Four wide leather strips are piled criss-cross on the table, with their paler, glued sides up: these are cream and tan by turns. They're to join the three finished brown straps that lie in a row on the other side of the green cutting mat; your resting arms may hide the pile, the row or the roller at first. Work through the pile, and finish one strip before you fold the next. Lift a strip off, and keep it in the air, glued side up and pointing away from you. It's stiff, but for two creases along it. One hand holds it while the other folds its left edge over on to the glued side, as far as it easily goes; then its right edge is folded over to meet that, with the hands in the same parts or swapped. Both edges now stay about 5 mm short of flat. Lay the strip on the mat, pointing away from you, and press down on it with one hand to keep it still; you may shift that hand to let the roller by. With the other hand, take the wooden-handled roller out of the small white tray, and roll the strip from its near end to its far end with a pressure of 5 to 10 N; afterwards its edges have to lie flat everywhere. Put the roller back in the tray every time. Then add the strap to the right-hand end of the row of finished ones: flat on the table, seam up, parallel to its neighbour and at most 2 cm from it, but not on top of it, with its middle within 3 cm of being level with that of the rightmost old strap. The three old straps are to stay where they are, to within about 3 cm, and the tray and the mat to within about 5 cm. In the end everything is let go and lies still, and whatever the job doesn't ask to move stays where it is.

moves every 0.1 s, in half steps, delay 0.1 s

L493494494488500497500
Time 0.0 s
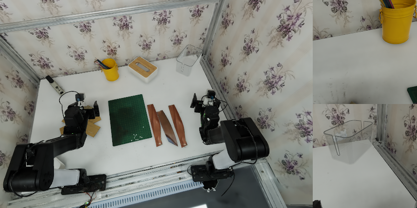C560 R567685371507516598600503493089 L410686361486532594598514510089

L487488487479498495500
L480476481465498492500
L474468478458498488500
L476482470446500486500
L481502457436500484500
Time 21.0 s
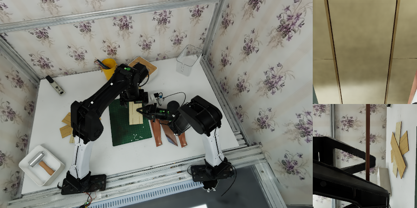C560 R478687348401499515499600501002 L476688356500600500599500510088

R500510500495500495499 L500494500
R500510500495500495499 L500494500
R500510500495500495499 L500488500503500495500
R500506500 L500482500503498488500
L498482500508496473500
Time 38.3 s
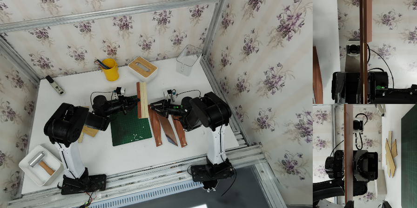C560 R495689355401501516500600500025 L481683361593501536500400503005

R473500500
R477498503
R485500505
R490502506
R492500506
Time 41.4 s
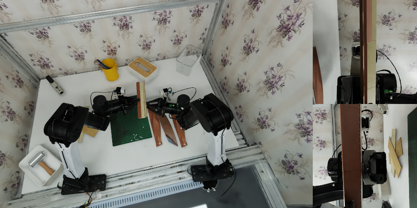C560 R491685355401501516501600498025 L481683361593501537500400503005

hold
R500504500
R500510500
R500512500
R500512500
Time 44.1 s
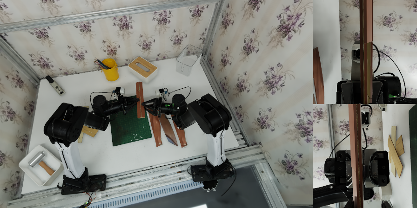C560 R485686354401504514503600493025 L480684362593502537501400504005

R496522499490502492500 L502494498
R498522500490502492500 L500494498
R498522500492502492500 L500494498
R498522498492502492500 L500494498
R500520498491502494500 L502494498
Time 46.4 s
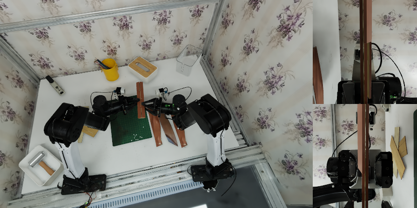C560 R485684354401501515501600498025 L481683361593502537500400503005

hold
hold
hold
R498500500500500500474
R500500500500500500474
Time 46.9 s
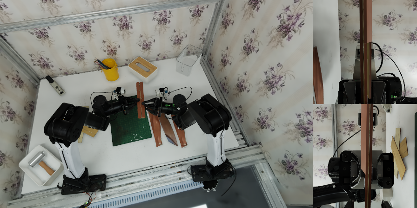C560 R485683354401501515501600499008 L481683361593502537501400503005

R500500500500500500491
hold
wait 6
L500500500500500500540
L500500500500500500540
L500500500500500500540
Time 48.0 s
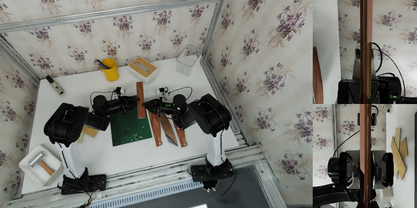C560 R485684354401501515501600499004 L481683361593501537500400503042

L500502500500500502519
L500504500500500502512
hold
L500504500
L500504500
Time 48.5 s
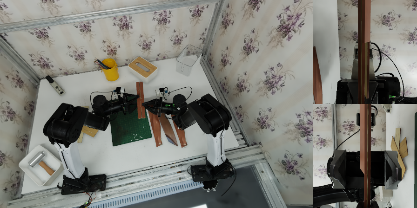C560 R485684354401501515501600499004 L481682361593502537500400504061

hold
L500502500501502506500
L500502500499502512500
R498500500 L500500500494504527500
L502500500491506539500
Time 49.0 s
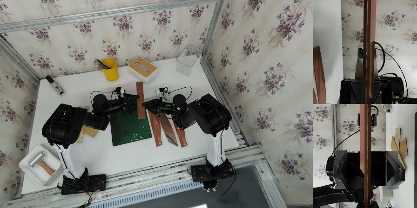C560 R485684354401501515501600499004 L481683361593507536506400505061

R495502497 L500506500489508551500
R493504494 L497524497483510560500
R490508492 L490550488475508566500
R486512489 L489566475468508571500
R483516486 L486570464467510573500
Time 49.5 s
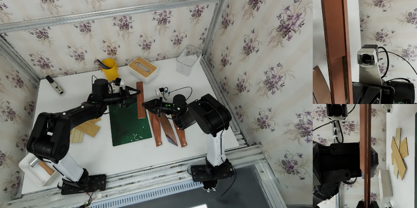C560 R485683354401500515500600500004 L481678364587537533537407505061

R481522485 L480562463467510573500
R480528487 L475554464472510572500
R482532488497504497496 L473556463472508572500
R482532488497504497496 L471566463469508573500
R482530490 L469574462467506575500
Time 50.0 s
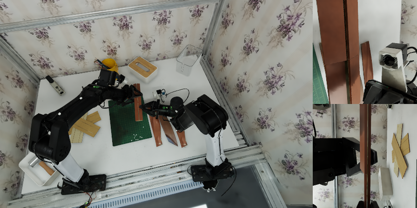C560 R482685351401500514500600500004 L480680362567570524571430509061

R484530490 L469570464467506575500
R484528490 L469562466469506573500
R487526493 L468554470469504573500
R489524493 L468550470471504573500
R491522496 L469546473471504573500
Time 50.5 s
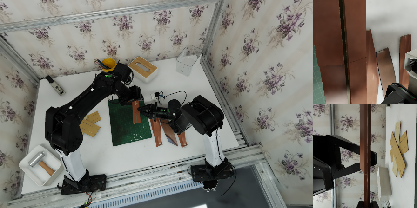C560 R479687349401500514500600500004 L479685360534593513593464511061

R493522496 L471540473472504572500
R495522497 L471536473474502560500
R495522495 L472532471477500548500
R494522492 L472528471480498532500
R494520492 L477524476485496523500
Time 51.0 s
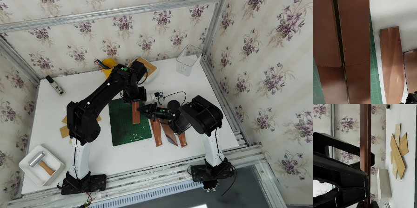C560 R479687349401500515500600500004 L478686359507600506599493508061

R497518495 L480526481486494517500
R500510500 L485526486489494514500
R502502502 L490526490489494512500
L492526490490496510500
L494522490492496508500
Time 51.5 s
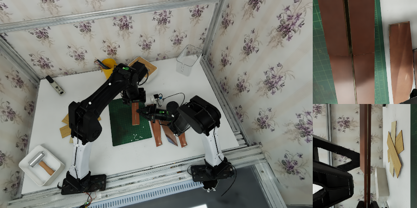C560 R478690348401501515501600499004 L476688358502600503600498509061

L496514491495498505500
L497504495
L497502497
hold
hold
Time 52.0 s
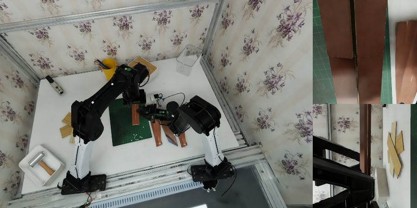C560 R478690348401501515501600499004 L476689357500600501600500510061

L498502498500500500495
L498502498500500500495
L500500500500500500492
L502496502502500498492
L501494504502500498492
L501494504502500498492
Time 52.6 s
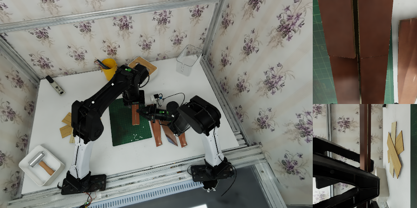C560 R478690348401501515501600499004 L476690356499600499600501510048

L501494504502500498492
L501494504502500498492
L502496502502500498492
L502496502502500498492
L503496503500500498492
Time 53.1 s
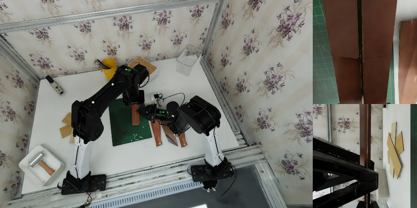C560 R478690349401501516501600499004 L475690356498600500599502510036

L504496501500500498492
L504496501500500498495
L504496501500500498495
L504496501500500498506
L504496501
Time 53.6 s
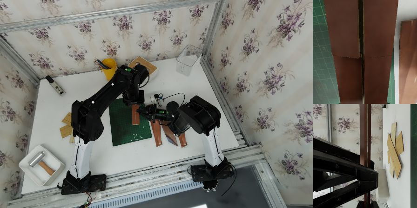C560 R478690349401501516501600499004 L475690356498600500599502510035

L503496503
L503496503
L502496502
hold
R500504500
R500504500
R500504500
R500504500
R500504500
R500504500
R500506500
R500506500
R500506500
R500506500
R498506500
R498506500
R500506500
R500504502
R500504500
R500504500
R500504500
R500504500
R500504500
R500504500498500500526
R500504500498500500526
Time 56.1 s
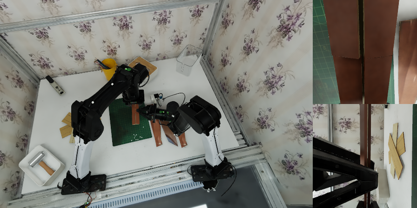C560 R478690349401501516501600499011 L475689357498600500599502510035

R500500500500500500519
R500488502505500503500 L497504495
R500484502507500506500 L495506493
R500484502507500506500 L495506493
R516484504507500506500 L495506495
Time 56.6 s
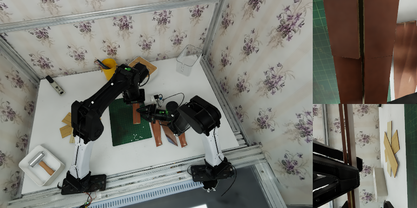C560 R478691348401504515503600496029 L476689358500600501600499510035

R532486505507500506500 L495506495
R555494510504498499500 L495504495
R572498516503498495500 L495504495
R555504531502490480494 L495504495
R527510537505482468493 L497504495
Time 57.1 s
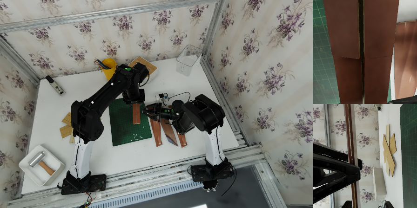C560 R488692352402506516505600496027 L476689357500600501600500510035

R503518542503476458490 L492520490
R497534542499474451494 L489534485
R502556537492476443491 L485556476
R507568532489476440494 L486554480510500494500
R512570527487476440493 L490552488517500489500
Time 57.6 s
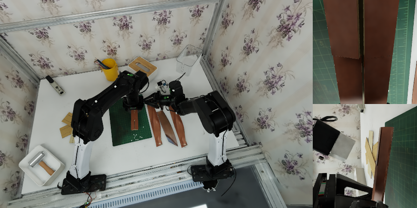C560 R486690366404529506529595505013 L471703349494599490599507509035

R515580526483478437500 L497550497522500486500
R523590517481482440500 L507542514523500487500
R527586506480484442500 L513534523523500487500
R529568488483488459500 L517522533522500486500
R527548479486492472500 L518516531519500488500
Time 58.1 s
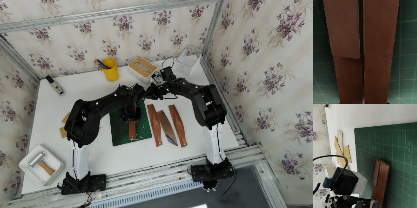C560 R485698376417555495555583508007 L469716345495600493599505510035

R522532476489494483500 L516504528516500491500
R516522485492496490500 L515500526514500491500
R510516492495498493500 L513500525514500493500
R507512495497498495500 L513500525514500493500
R506510499 L513500525514500493500
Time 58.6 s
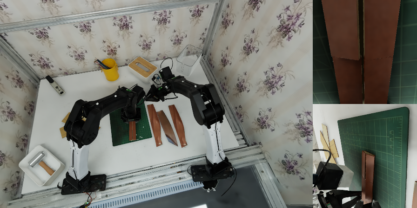C560 R487701372421560491560580506007 L469716345496600494599505510035

R504506501 L513500525514500493500
R504504501 L515500526514500493500
L515500526514500493500
L515500526514500493500
L513500525514500493500
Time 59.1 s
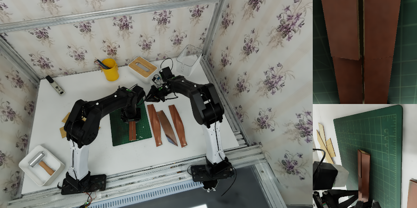C560 R488702372421561490561579505007 L469716345496600494599505510035

L513500525514500493500
L513500525514500493523
L515500526514500493523
L518502529514500491514
L532504530514500485500
L532504530514500485500
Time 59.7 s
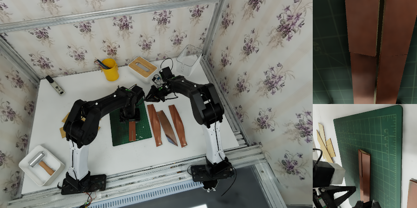C560 R488702372421561490561579505007 L466716344492599494599509510056

L532504530514500485500
L532486530518500486500
L532470530522500486500
L532436530528502486500
L530402529534502487500
R484502496 L487378524537496492500
R471506493 L444372522538490496500
R445512490 L394402515533482501500
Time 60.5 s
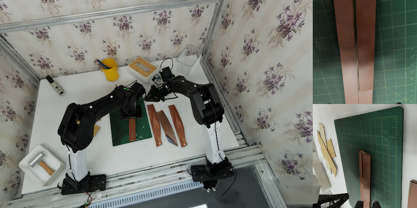C560 R487702373421560491560580506007 L468703347498600510600501510056

R424518483 L360434514528478504500
R408524481 L347458515523478505500
R403520486 L352464520525480506500
R418518498 L361458518528484504500
R434520504 L364456514530486505500
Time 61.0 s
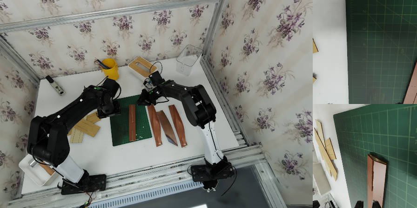C560 R472707368422561488561579506007 L438695347492598517596503529056

R457526509502506500500 L363456500529486507500
R473532510 L365458490531484509500
R483520511 L366462474529484509500
R486508509 L371462465528484510500
R487500505 L372464457528484510500
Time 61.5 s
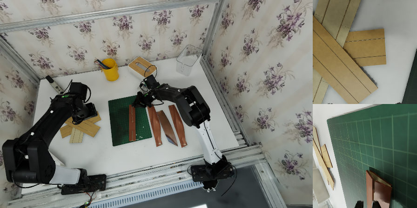C560 R469712369421561490561579504007 L409691339485595526589502546056

R487498503 L378466450526484512500
R487500501 L386472440524484512500
R489500502 L394476433524486512500
R489500502 L405484421522486511500
R492500500 L413486415522486513500
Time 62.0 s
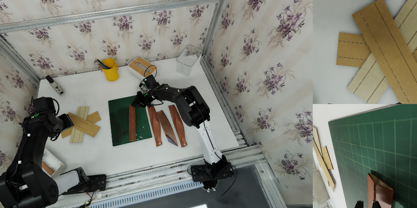C560 R468712369421561491561579504007 L385689321474592529577502563056

R496500501 L424490407520486513500
L432492403520486513500
L445498399517486514495
L455502398515486514495
L472504408513492513491
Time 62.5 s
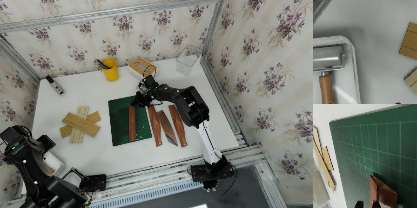C560 R467712369421561491561579505007 L371691294464590526560501580052

L480504418511494513494
L488502442510502512494
L492502461508506512500
L494496488508512512500
L494490507506512512500
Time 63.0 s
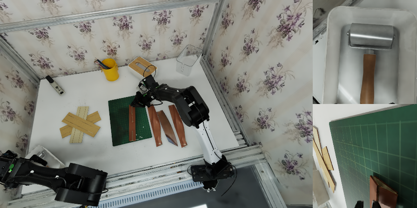C560 R467712369421561491561579505007 L369694278460589523551500586044

L493486515506512512500
L491486514506510510500
L491486512506508510500
L491486512508506510500
L490486510506504510500
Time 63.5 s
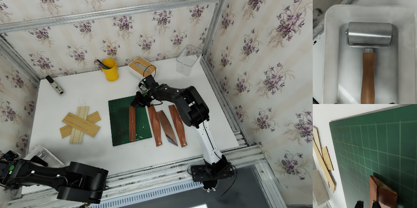C560 R467712369421561491561579505007 L370694279460588526554500584044

L490490508504504509500
L491494504503502505500
L494498501
hold
hold
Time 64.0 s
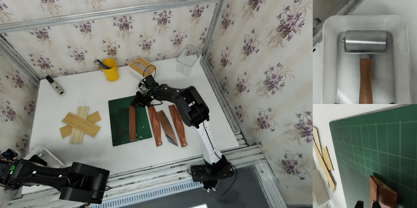C560 R467712369421561491561579505007 L369693280457586529556500583044

hold
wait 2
R501508496
R502520492
R502526492
R506536491
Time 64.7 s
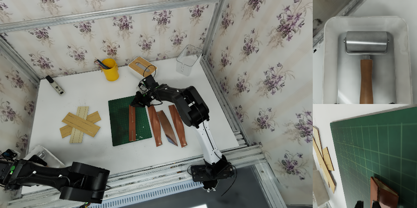C560 R467712370421560492560580506007 L368693280457586529556500583044

R509542488
R509540488
R511542488
R515552487495502495500
R518552486494502492500
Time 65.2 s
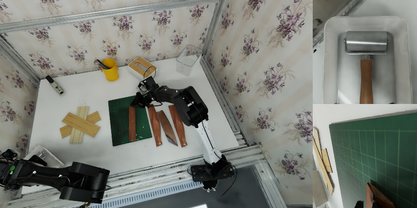C560 R466714370419558492558581508007 L368693280457586529555500583044

R518550484492502492500
R518550484492502490500
R518550484492504490500
R518550484492504488500
R518548484492504488500
